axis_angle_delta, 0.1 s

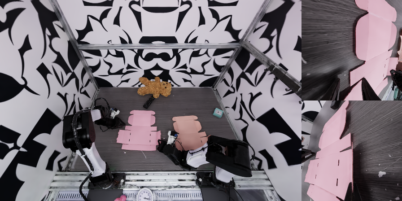R 218 -2 22, 72 46 -52, -3 -73 -69, 1. L 338 267 26, 15 -68 -72, -5 -73 68, 36. Camera -48 65 802, 62 -1 -78, -1 -100 0

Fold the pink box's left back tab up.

right position: 0.0 0.0 0.0; rotation: 0.81 0.10 0.58 0.2; gripper: 0.0
left position: -0.4 -0.7 -0.6; rotation: -0.91 0.32 0.27 2.2; gripper: 3.6
